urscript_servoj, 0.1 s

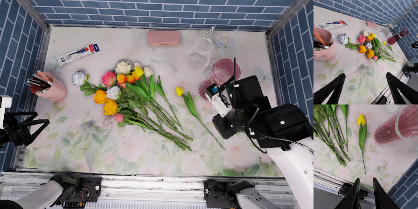R joints 21 79 78 -77 4 -15, 251 -221 200, 21 2 -98, 56 -82 10, 29. L joints 52 82 63 -81 57 67, 236 379 196, 59 -60 -54, -35 -80 50, 92. Camera 146 -9 747, 26 0 -96, 3 -100 1
servoj([0.3599, 1.3780, 1.3649, -1.3434, 0.0673, -0.2554]) # right
rq_move(176) # right
servoj([0.9063, 1.4391, 1.0994, -1.4223, 0.9862, 1.1680]) # left
rq_move(0) # left

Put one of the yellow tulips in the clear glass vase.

servoj([0.3799, 1.4128, 1.2962, -1.2376, 0.0719, -0.2353]) # right
rq_move(178) # right
servoj([0.9038, 1.4363, 1.0953, -1.4133, 0.9842, 1.1636]) # left
